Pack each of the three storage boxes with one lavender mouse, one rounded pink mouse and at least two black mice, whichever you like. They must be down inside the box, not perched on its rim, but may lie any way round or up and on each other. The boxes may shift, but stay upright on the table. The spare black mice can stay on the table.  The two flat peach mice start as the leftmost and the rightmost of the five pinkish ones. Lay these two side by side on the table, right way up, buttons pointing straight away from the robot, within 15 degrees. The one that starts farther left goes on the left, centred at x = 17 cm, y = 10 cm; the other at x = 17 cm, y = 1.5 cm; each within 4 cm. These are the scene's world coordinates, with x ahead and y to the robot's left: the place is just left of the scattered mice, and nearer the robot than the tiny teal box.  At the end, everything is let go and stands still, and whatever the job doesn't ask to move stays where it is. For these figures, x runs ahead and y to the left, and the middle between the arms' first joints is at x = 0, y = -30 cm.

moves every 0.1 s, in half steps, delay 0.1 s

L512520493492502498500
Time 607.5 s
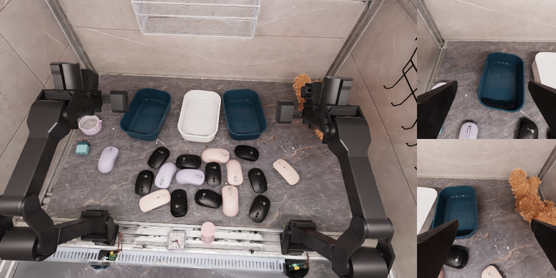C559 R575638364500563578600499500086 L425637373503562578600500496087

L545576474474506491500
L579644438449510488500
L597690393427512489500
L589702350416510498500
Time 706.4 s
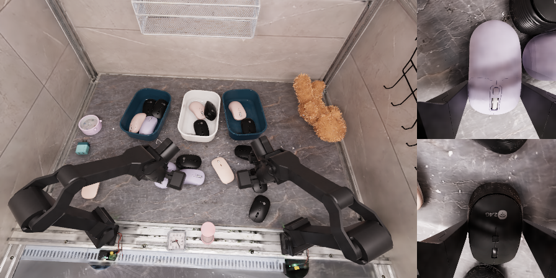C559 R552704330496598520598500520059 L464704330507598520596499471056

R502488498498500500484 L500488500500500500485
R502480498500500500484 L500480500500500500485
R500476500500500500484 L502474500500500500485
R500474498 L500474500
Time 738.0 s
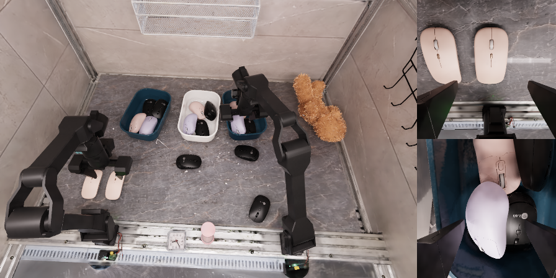C559 R538693391498599517599500511070 L420687324500599483600499496086

R500476500
R500472500
R500472498
R500472500
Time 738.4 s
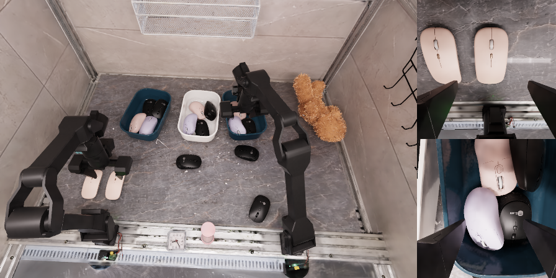C559 R538688391498599517599500511069 L420687324500599483600499496086

R500472498500500500517
R500472498500500500517
R500472498500500500508
R502472500
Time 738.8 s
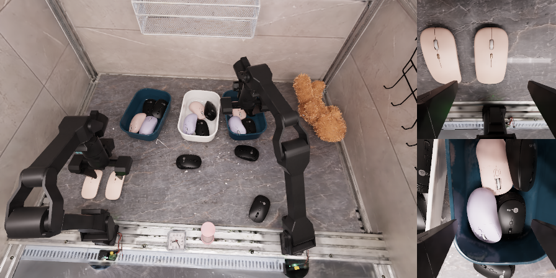C559 R538683391498599517599500511087 L420687324500599483600499496086

R502484500
R500496500
hold
hold
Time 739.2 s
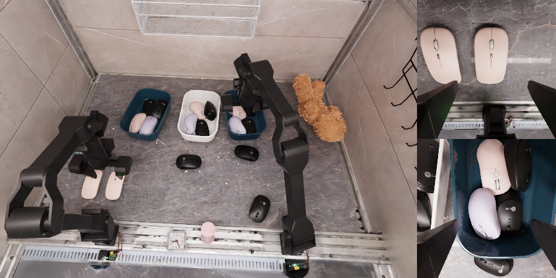C559 R538680391498599517599500511086 L420687324500599483600499496086

hold
hold
hold
hold
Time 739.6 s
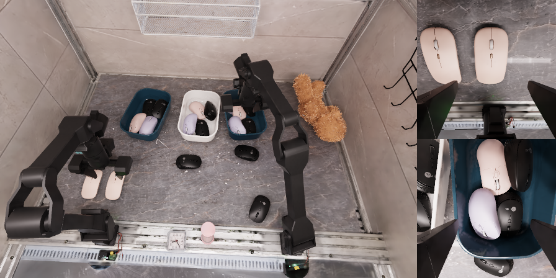C559 R538680391498599517599500511086 L420687324500599483600499496086

hold
hold
hold
hold
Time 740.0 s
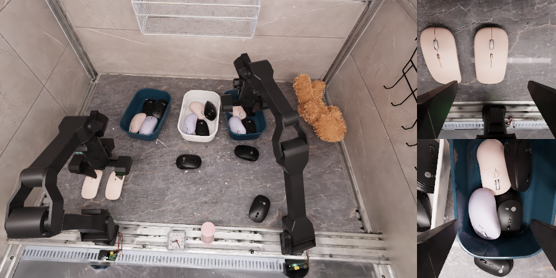C559 R538680391498599517599500511086 L420687324500599483600499496086

hold
hold
hold
hold
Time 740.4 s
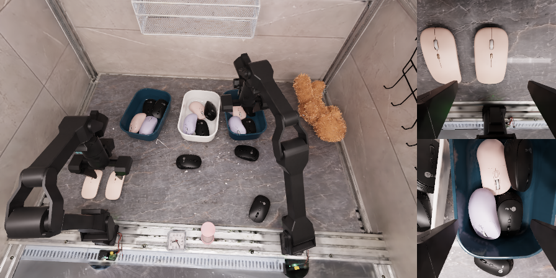C559 R538680391498599517599500511086 L420687324500599483600499496086

done
